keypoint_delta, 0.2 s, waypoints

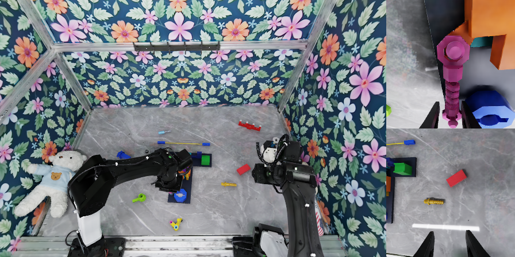R 238 704 338, -18 88 45, 98 20 0, 39. L -110 850 335, -4 100 -2, 99 3 -17, 27. Camera 883, -1 78 62, 100 1 0

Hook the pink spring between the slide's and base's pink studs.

R500500503495500499503502500 L502495504512499507503501508
